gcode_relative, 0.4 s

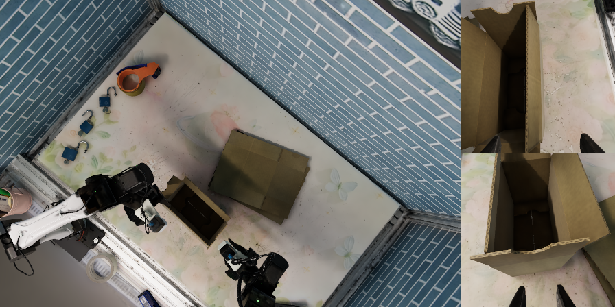R 290 -141 171, 11 78 -62, 99 -14 -1, 23. L 249 86 222, 1 -64 -77, -99 9 -8, 65. Camera 445 -27 1355, 6 5 -100, 62 -79 0

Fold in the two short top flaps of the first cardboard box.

T1 G91 G1 X0.0 Y0.0 Z0.0 A0.0 B0.0 C0.0 S24.0
T2 G91 G1 X-13.9 Y-31.1 Z-46.9 A1.3 B1.2 C-4.1 S66.1
